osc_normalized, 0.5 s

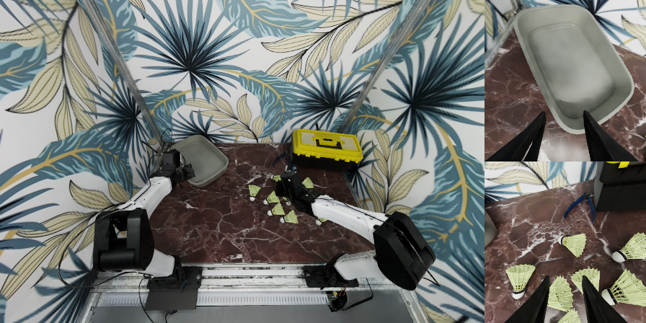R 360 -151 107, 72 5 -69, -8 -98 -16, 46. L 420 316 125, 65 -1 -76, 25 -94 22, 54. Camera -43 58 798, 62 -2 -78, -1 -100 2

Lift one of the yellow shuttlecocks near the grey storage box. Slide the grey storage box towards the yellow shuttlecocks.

[-0.064, 0.317, 0.002, 0.008, 0.227, -0.027, 0.03, 0.031, 0.024, -0.014, -0.084, 0.316, 0.146, -0.14]
